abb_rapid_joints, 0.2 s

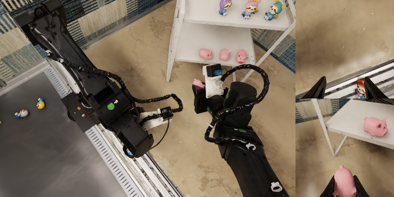R joints 42 92 54 8 -22 -11, 300 47 150, 33 81 -48, 92 -40 -3, 29. L joints -87 77 51 -52 -24 -62, 83 53 94, 39 -17 -90, -37 -93 1, 60. Camera -22 -80 700, 27 33 -91, 78 -63 0
T_ROB_R: MoveAbsJ [41.9,92.1,53.6,8.0,-22.5,-11.5], vmax, fine, tool0;
T_ROB_R: g_MoveTo 28.9;
T_ROB_L: MoveAbsJ [-86.8,77.1,51.2,-51.8,-23.6,-62.1], vmax, fine, tool0;
T_ROB_L: g_MoveTo 59.6;

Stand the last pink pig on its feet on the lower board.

T_ROB_R: MoveAbsJ [47.4,90.4,57.8,11.7,-10.2,-5.7], vmax, fine, tool0;
T_ROB_R: g_MoveTo 25.0;
T_ROB_L: MoveAbsJ [-90.2,75.4,48.7,-49.3,-18.1,-60.4], vmax, fine, tool0;
T_ROB_L: g_MoveTo 60.7;
